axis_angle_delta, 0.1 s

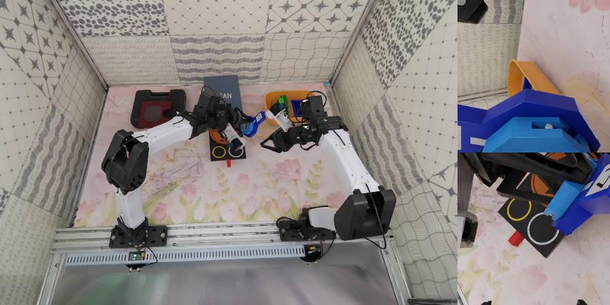R 261 -167 221, 26 69 -67, 69 -62 -38, 52. L 349 -94 188, 16 -86 -48, -18 45 -88, 62. Camera -187 -10 941, 49 -2 -87, -4 -100 0

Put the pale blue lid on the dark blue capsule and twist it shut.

right position: 2.5 -0.3 2.6; rotation: -0.29 0.24 -0.93 10.5; gripper: 5.2
left position: 1.7 0.7 0.8; rotation: -1.00 0.01 0.05 8.7; gripper: 5.1
